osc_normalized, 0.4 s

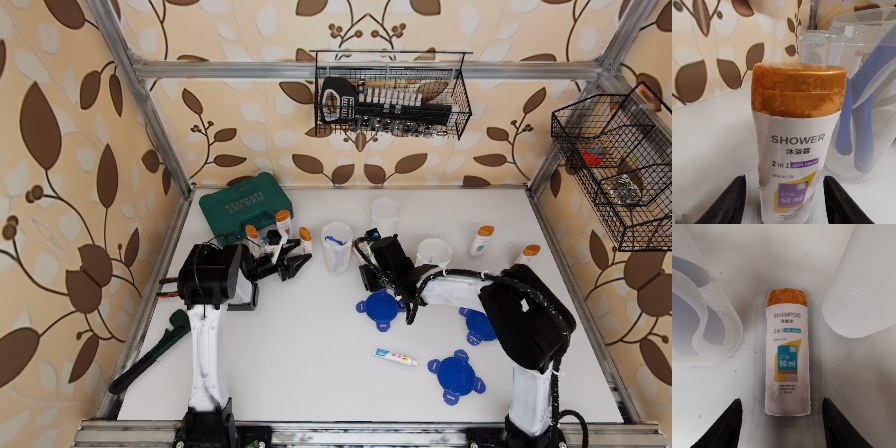R 411 -29 39, 64 26 -72, 39 -92 1, 59. L 472 165 38, 50 -87 -3, -86 -50 6, 55. Camera -119 61 887, 63 1 -78, 0 -100 -1

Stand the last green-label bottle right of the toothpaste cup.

[-0.001, 0.008, -0.141, 0.005, 0.000, 0.013, -0.26, -0.092, 0.160, 0.077, 0.001, -0.012, 0.003, -0.32]
